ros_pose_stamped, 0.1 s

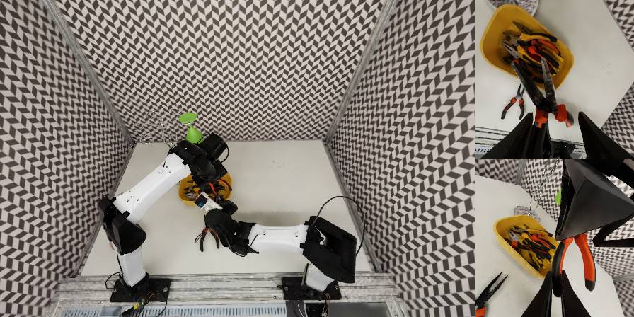R 280 30 168, 92 26 -29, 39 -70 60, 13. L 331 43 216, 30 -13 -94, 52 -81 28, 64. Camera -106 -51 869, 64 0 -77, -1 -100 -1
right_pose: {position: {x: 0.2798, y: 0.0304, z: 0.1682}, orientation: {x: 0.715, y: 0.368, z: 0.582, w: 0.119}}
right_gripper: {position: 0.0130}
left_pose: {position: {x: 0.3314, y: 0.0429, z: 0.2160}, orientation: {x: 0.942, y: 0.291, z: 0.128, w: 0.107}}
left_gripper: {position: 0.0636}

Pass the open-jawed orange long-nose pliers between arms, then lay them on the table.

right_pose: {position: {x: 0.2798, y: 0.0304, z: 0.1681}, orientation: {x: 0.715, y: 0.368, z: 0.582, w: 0.119}}
right_gripper: {position: 0.0000}
left_pose: {position: {x: 0.3328, y: 0.0454, z: 0.2107}, orientation: {x: 0.944, y: 0.288, z: 0.125, w: 0.103}}
left_gripper: {position: 0.0644}
